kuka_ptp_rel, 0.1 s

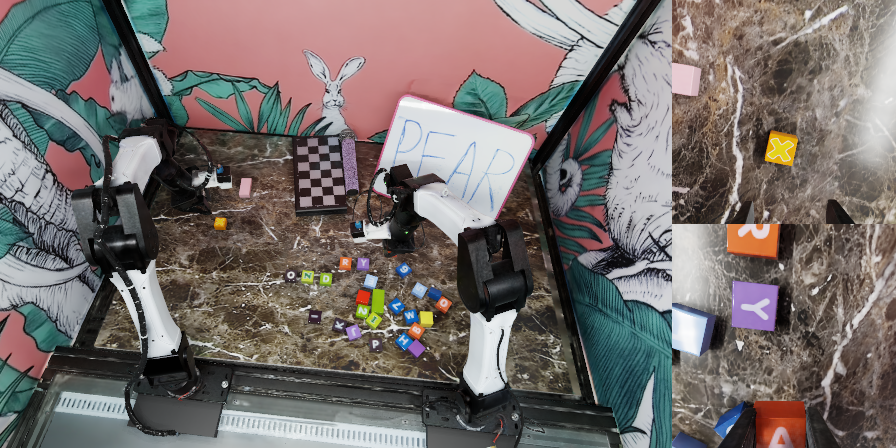R joints 24 117 88 -59 -10 -73, 349 -119 59, -3 18 -98, 99 11 -1, 28. L joints 15 118 99 -70 20 88, 398 345 109, 8 -33 -94, -97 -26 1, 40. Camera -140 -20 920, 54 4 -84, 10 -100 2

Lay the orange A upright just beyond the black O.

R: PTP_REL {A1 3.00, A2 2.15, A3 3.38, A4 -1.10, A5 1.74, A6 10.68}
R: GRIP(0.0)
L: GRIP(40.4)
